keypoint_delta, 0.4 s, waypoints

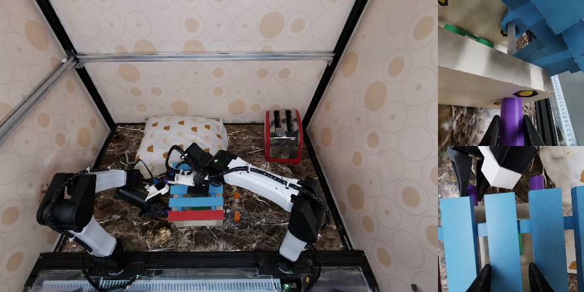R -97 676 369, -42 89 19, 6 -18 98, 42. L -206 779 317, 84 48 -26, 2 -50 -87, 24. Camera 866, 0 76 64, 100 0 0

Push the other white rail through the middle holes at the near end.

R509488494520506503510505494 L500500500500502504500498496
